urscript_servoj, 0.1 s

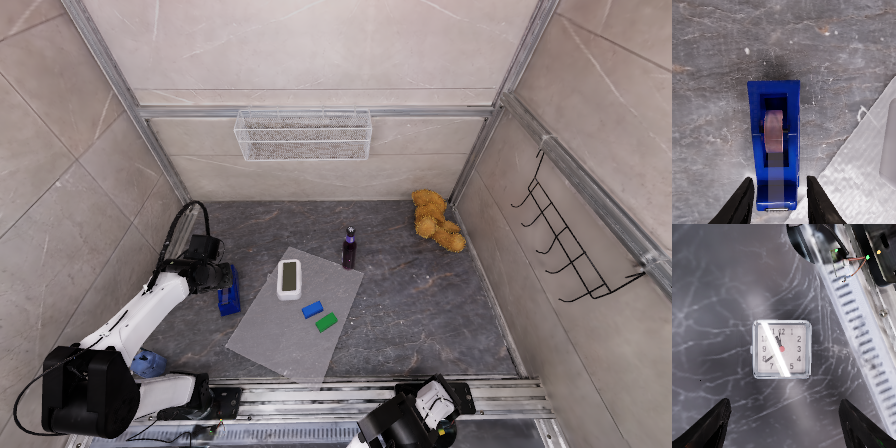R joints 118 127 104 -52 20 48, -180 152 78, 19 37 -91, 91 -41 2, 81. L joints -5 74 51 -43 -8 -18, 301 297 127, 41 9 -91, 23 -97 1, 39. Camera -105 -39 866, 64 -2 -76, -2 -100 1
servoj([2.0616, 2.2083, 1.8109, -0.9041, 0.3515, 0.8379]) # right
rq_move(37) # right
servoj([-0.0821, 1.2933, 0.8905, -0.7478, -0.1408, -0.3096]) # left
rq_move(151) # left

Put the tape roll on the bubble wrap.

servoj([2.0632, 2.2090, 1.8158, -0.8975, 0.3581, 0.8333]) # right
rq_move(35) # right
servoj([-0.0819, 1.2909, 0.8995, -0.7679, -0.1551, -0.3124]) # left
rq_move(153) # left
